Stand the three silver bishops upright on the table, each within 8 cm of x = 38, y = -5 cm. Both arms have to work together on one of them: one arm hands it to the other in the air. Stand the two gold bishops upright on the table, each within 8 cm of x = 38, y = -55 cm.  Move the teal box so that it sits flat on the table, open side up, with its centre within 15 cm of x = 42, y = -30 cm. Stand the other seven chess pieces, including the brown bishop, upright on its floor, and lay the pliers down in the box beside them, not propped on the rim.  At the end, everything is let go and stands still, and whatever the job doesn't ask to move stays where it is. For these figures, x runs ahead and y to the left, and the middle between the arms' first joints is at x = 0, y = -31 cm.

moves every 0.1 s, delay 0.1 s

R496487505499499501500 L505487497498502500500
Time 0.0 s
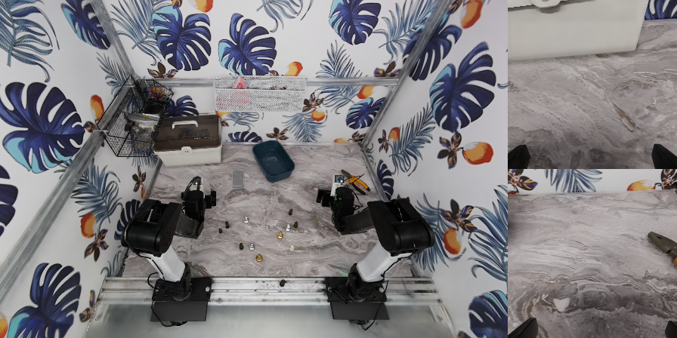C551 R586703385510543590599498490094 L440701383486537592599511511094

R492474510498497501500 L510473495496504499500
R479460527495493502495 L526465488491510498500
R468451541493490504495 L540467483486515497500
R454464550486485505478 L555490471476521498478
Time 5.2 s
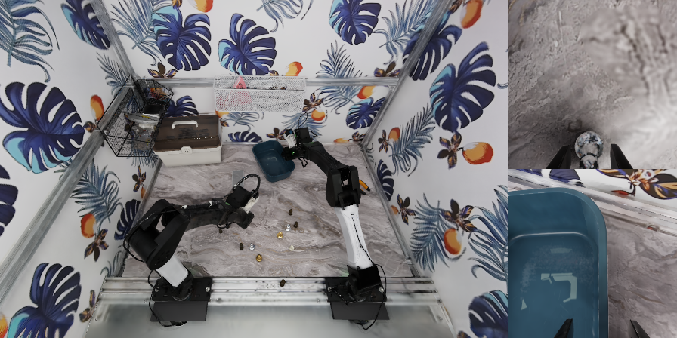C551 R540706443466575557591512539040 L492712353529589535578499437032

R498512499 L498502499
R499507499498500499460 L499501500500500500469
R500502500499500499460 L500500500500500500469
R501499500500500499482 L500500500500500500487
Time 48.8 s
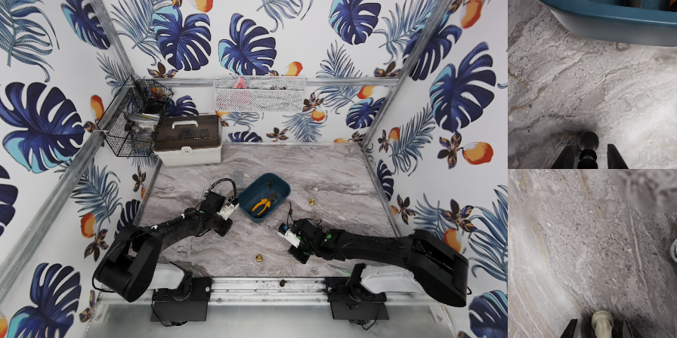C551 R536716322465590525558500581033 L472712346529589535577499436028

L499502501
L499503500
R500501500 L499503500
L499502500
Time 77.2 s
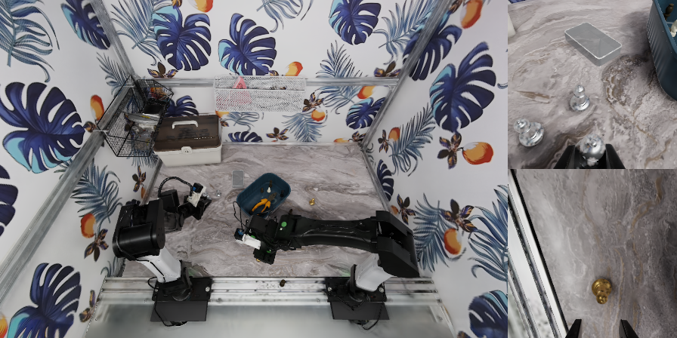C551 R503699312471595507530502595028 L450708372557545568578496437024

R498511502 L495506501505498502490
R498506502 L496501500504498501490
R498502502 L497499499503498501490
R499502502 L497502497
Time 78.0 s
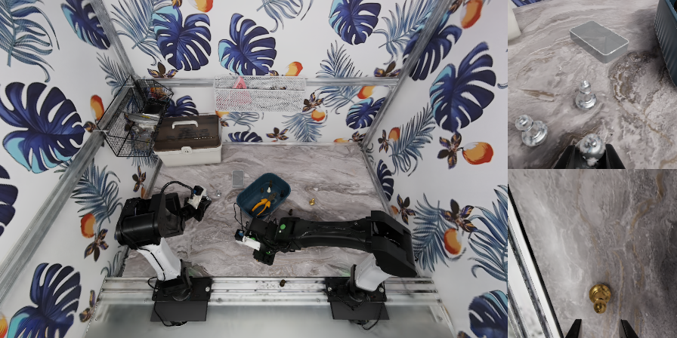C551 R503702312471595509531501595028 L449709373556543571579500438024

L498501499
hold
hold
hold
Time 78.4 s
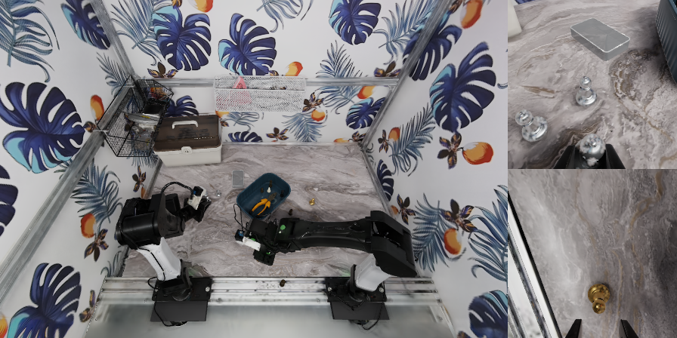C551 R503702312471595509531500595028 L448710373555543572579500439024

hold
R500508500 L500505500
R500517500 L500511500
R500526499 L500517500
R498529500 L500519500
R495521501 L499512502
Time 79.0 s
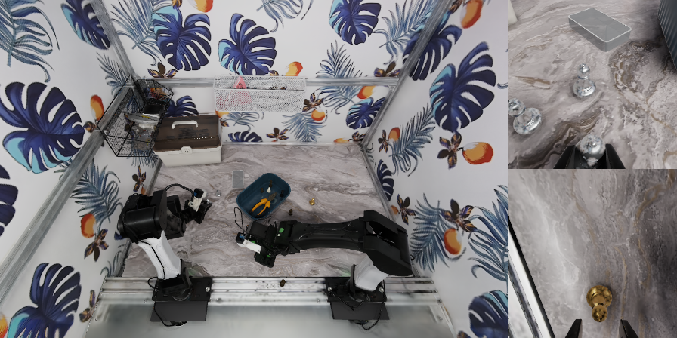C551 R504709312473596508531500595028 L449714372555544571579499439024

R493512502501500503500 L499505503
R492503503502500504500 L499499504503501501490
R493500502501500503500 L500499502
R496499501
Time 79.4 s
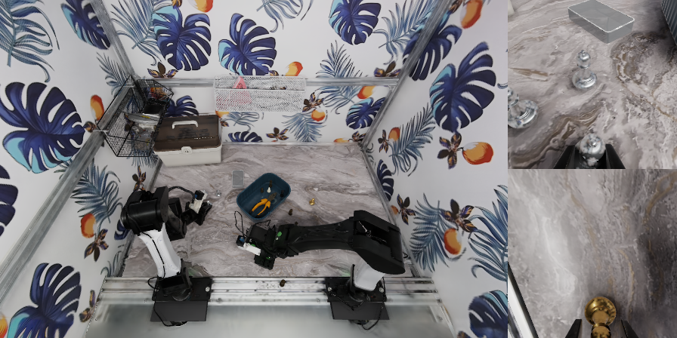C551 R504713312472595509531500595028 L448717372555544571579499439024

R498500501 L500500502
hold
hold
hold
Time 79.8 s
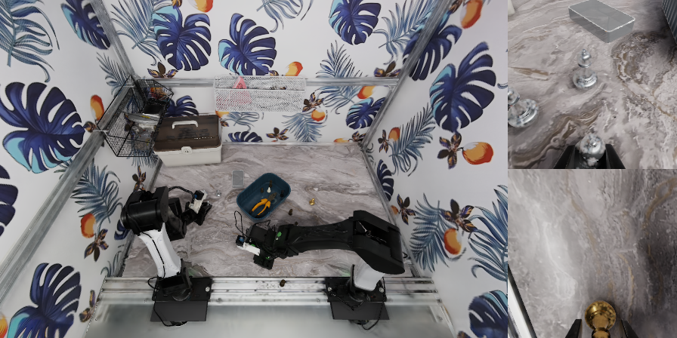C551 R503714312471595509531500595028 L448717372555544571580499439024

L501500501
R500500500500500500472 L501500501501501500520
R500500500500500500472 L501500500501501500520
R500500500500500500489 L501500500501501500517
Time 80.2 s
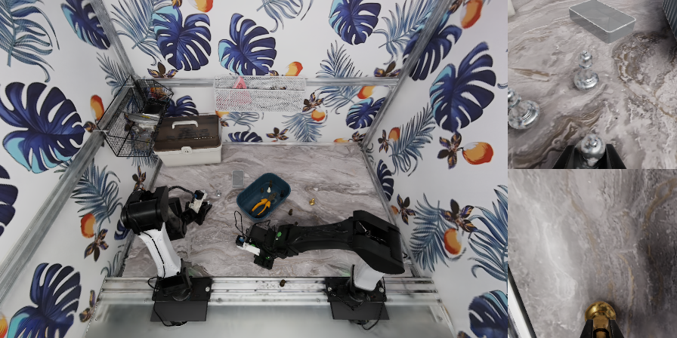C551 R503714312471595509531500595011 L448717373555543571579500439042

R500500500500500500490
R500500500500500500490
hold
R500488500 L500489500
R500476500 L500479499
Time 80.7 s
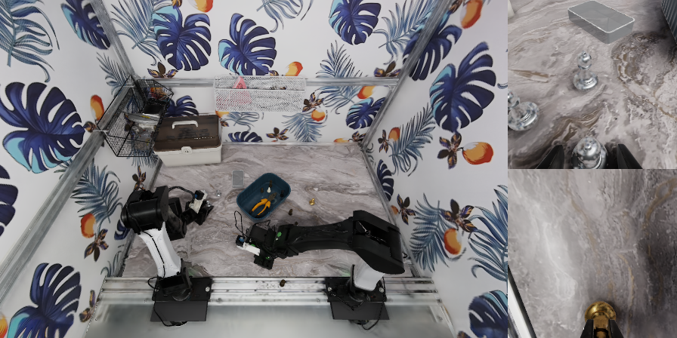C551 R503714312471595509531500595011 L448717373555543571579500439042

R504461504500502500490 L500467500
R506447509501504502490 L500460500
R518439521501509503490 L501459498
R531439531501514502490 L502461495496500499500
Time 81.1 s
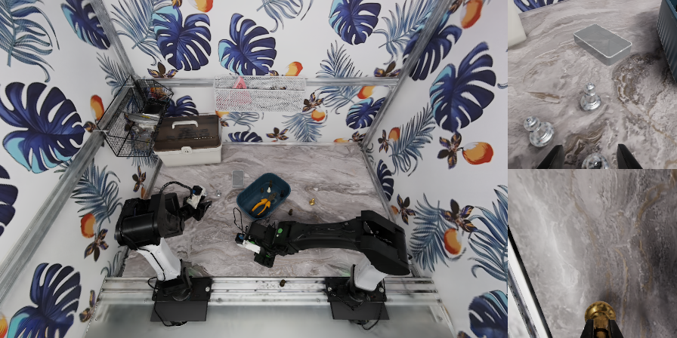C551 R504703313471595510533500594011 L448704374555540573579504439042

R546451542500519500490 L508464493493500499500
R554462545500522499490 L515467492491499500500
R557477545499522498490 L534477490487498503500
R556485545500522499490 L551486488483497505500
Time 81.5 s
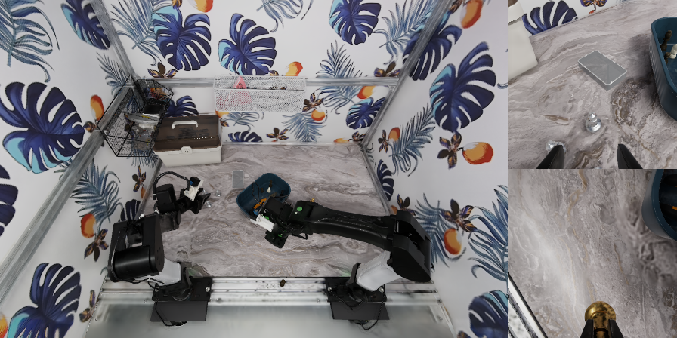C551 R518692329474595516554500584011 L452690374555541572578505437042

R554490544500522500490 L564497487479495508500
R554493543500521500490 L565504488478491511500
R554493543500520500490 L564508490478488513494
R553493543501519500490 L561508491478485515494
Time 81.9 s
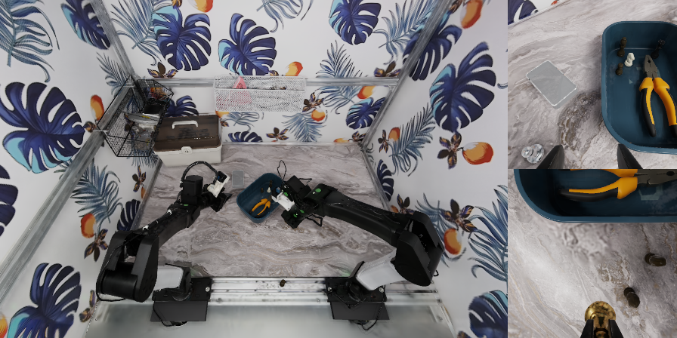C551 R536691346481596522576500565011 L480687369556557560572501431040

R551492543501519501490 L559510493478484516495
R548492545501519501490 L558509493479484516500
R546491548501519501490 L557507491480484516500
R546491549501519501490 L557506489481485517500
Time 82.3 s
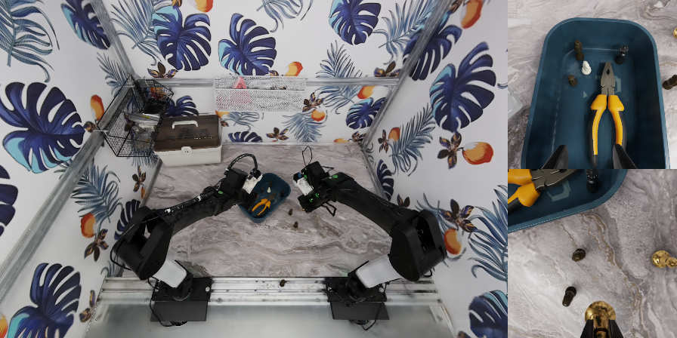C551 R552691359487596526588499547011 L503688367547573550574498433036

R546491549501519502490 L557506487481486518500
R547491548501519502490 L557505485480488518500
R543499544501518501490 L550512484481489518500
R540507540501517501490 L542519482482490518500
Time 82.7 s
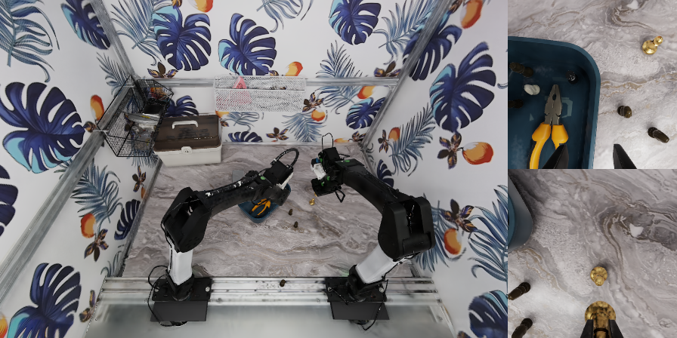C551 R570691377494596529598499522011 L534688366535586537578495437036

R528519529501513501490 L521531482485491516500
R521526523502510501490 L506537483488492515500
R510525516504505501490 L491535486492493512500
R505525510503503501490 L491526492497494508500
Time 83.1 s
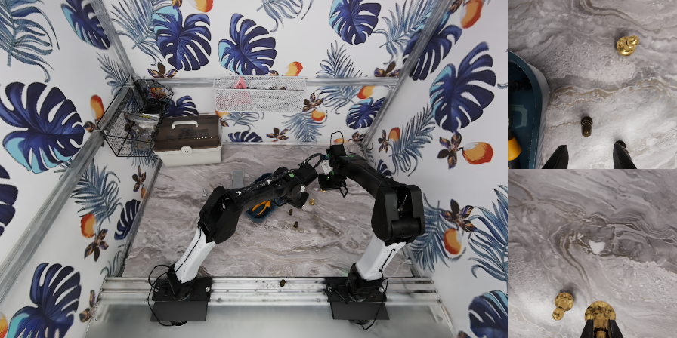C551 R577700384497596528599500511011 L543698362523594525581496441036

R503520506503502500490 L493516496500496505500
R503515507503502500490 L493513498501496504500
R503507506503501500490 L494509499501497503500
R503502505 L494507499501497503500
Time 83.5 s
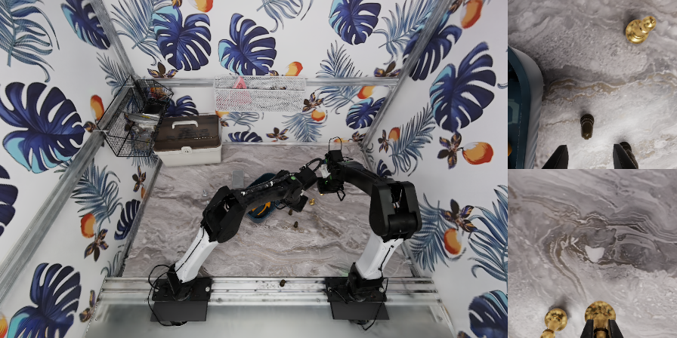C551 R577706384497596529599500511011 L542701362522594525581496442036

R503500504 L494506499501497503500
R503500502 L495504498501497503500
R503501501 L495504498501497504500
R503501500 L495503499501497503500
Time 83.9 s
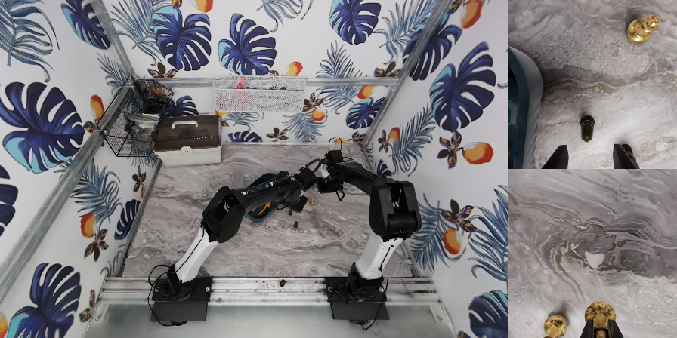C551 R577706385497595530599500511011 L542702362521594525582497443036

R503501500 L495503498501498503500
R503501499 L496503497
L498502497
hold
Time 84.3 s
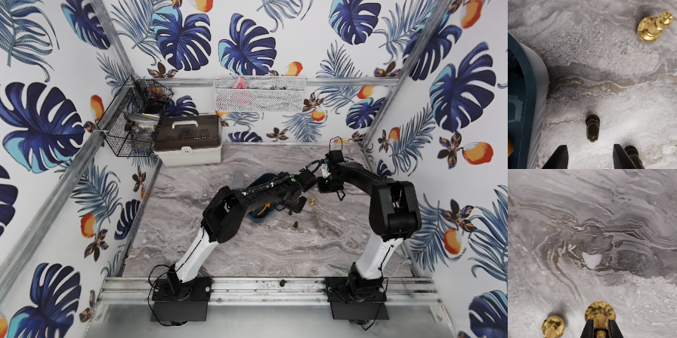C551 R578706385497595530600500510011 L541703362518595527583499445036

hold
hold
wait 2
R500505500 L501508500
R501511500 L501517500
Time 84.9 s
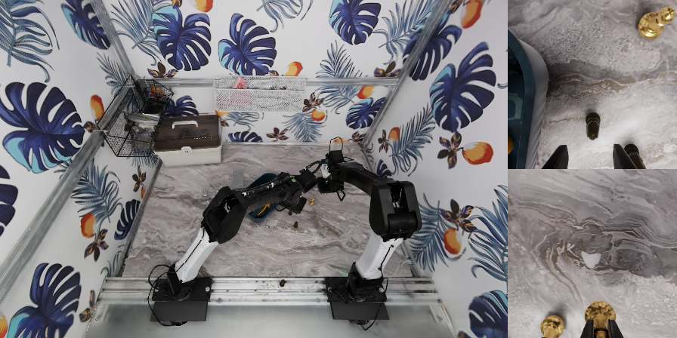C551 R578706385497595530600500510011 L541703361518595526583500445036

R501517500 L502528500
R501520501 L503535501
R500515503 L505530502
R500509505 L506522503
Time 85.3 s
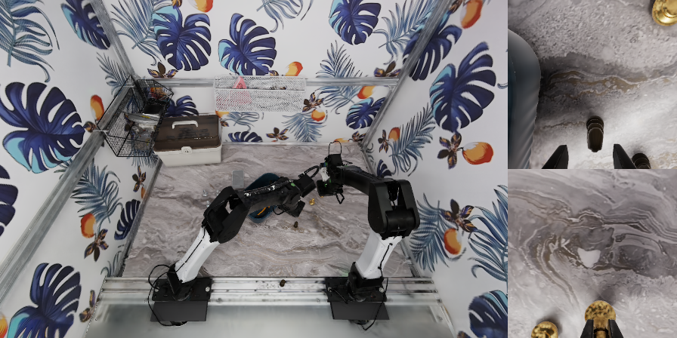C551 R579712384497596529600500510011 L540711361516595525583501445036

R500503506 L507510503501501497500
R500501505 L507503504502501497500
R500501503 L505502502
L503503501
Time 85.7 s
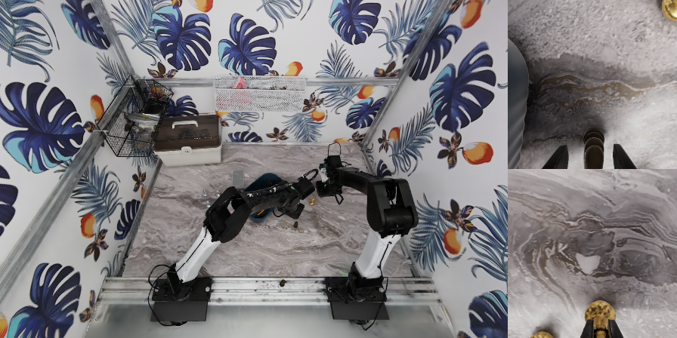C551 R579713385497595530600500510011 L540714361517595526583500445036

L502504500
L502503501
L502502500
L502502500
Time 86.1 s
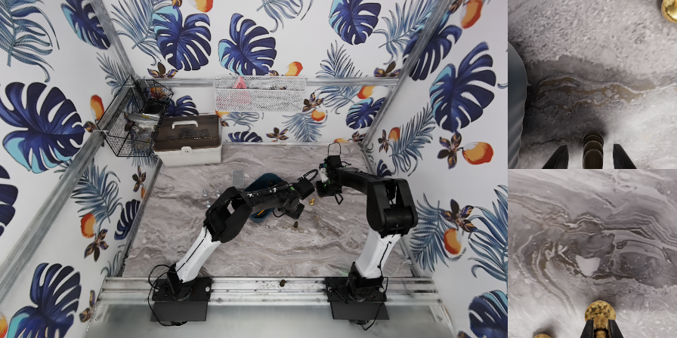C551 R579713385497595530600500510011 L541715361518595526583500445036

R500501499500500500514 L501502500500500500465
R500501499500500500514 L501502500499500500465
R500500500500500500511 L500502500499500500485
L500502500499500500489
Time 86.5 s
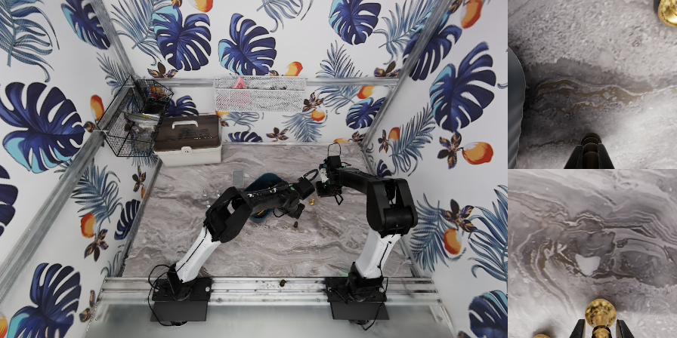C551 R579714385497595530600500510023 L541715361518595527583499445013

L500502500499500500489
L500502500499500500489
R500487501 L500488499
R500476501 L500475499
R500464501 L499461499
R500453503 L500451500
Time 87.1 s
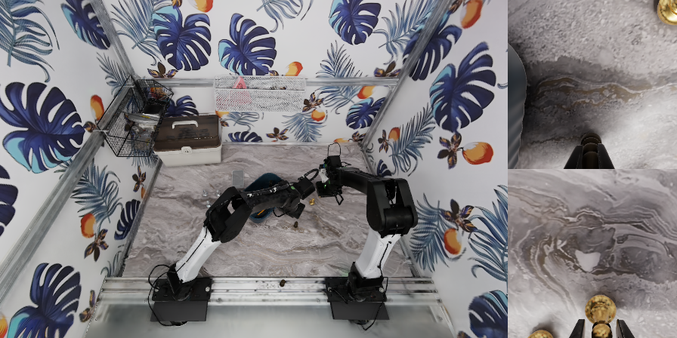C551 R579713385497596528600500510023 L541713361518595526583500445013

R500446502 L498443499
R500444500 L496437498
R496452493502498501500 L491436500501498500490
R492462486502497500500 L486436501501496500490
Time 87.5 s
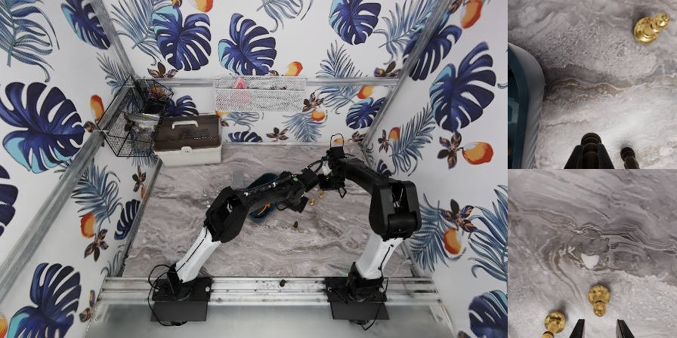C551 R578700387497595530600500510023 L543699362518595526583499444013

R478474472502491501500 L472447509500489500490
R467481462504486501500 L460457516500482500490
R452488448505480501505 L447468525500474500490
R444490445507476502505 L440470534502469499490
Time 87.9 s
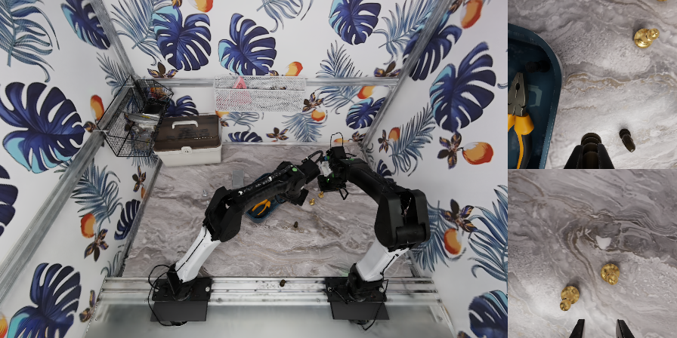C551 R572696375495595530598499520025 L537692365514596525588500453013

R442489446509475504507 L438472536503466498490
R442489449510476505505 L439474535504466498490
R446489454510478506505 L445483531504468498490
R450490458509480506500 L449490528504470499490
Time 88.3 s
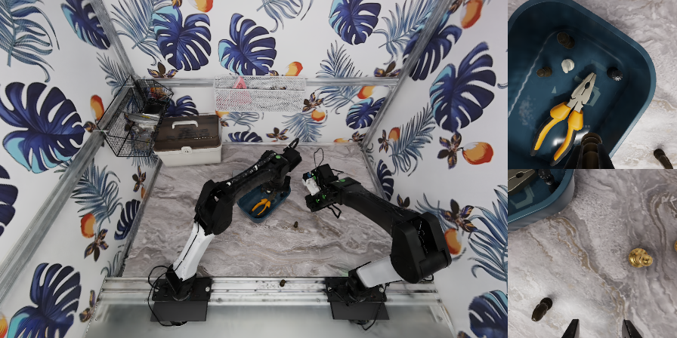C551 R553696356484593532589499547033 L519690377504596528599501484013

R464499471507487505500 L462499520504477498490
R475507481506492505500 L474504516505483498490
R486514492504497504500 L486504510506489497490
R491515499504500504500 L494499508507493496490
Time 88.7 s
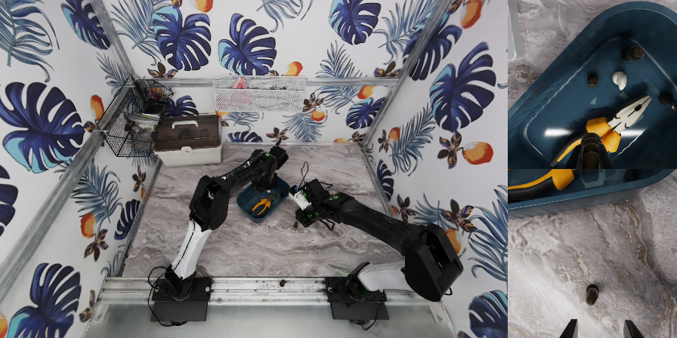C551 R545700346478592531581500559034 L510699381496597526600503501013

R492509504505501504500 L497492509507495496490
R492507505504501504500 L498487509507496496490
R493503503503500503500 L498481509507496496490
R494500502503500502500 L496481507506496497490
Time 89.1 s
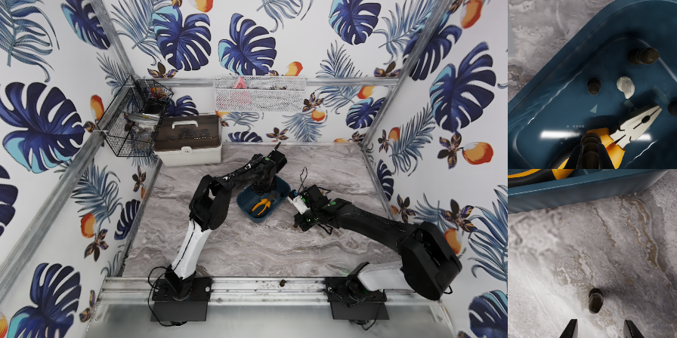C551 R544704347476591533581500558034 L510702382498596527600502503013

R494498501502500502500 L494480505505497498490
R495498500 L494480505505497498490
R496498500 L494480504505497499490
R496498499 L493480504505497499490
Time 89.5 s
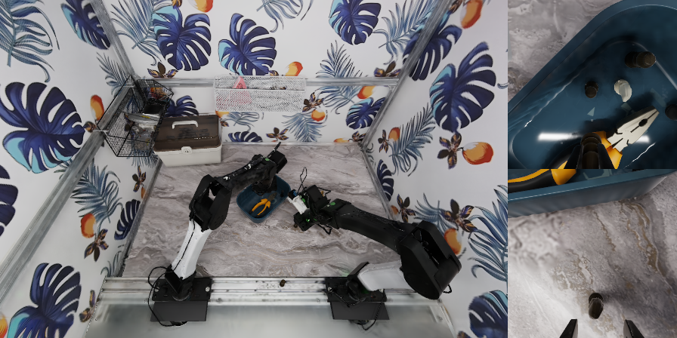C551 R544703347476591534581500558034 L510703382498596528600501503013

R497498499 L494480504504497499490
R498499499 L495484503503498499490
L497492502
hold
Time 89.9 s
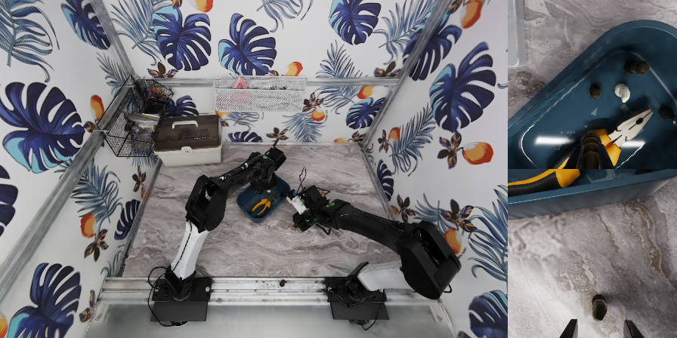C551 R543703347475590535581500558034 L509697384499595532600499506013

R500498501 L500502499
R500498501 L500502499
R500498501 L501502499
R500498501 L501502500
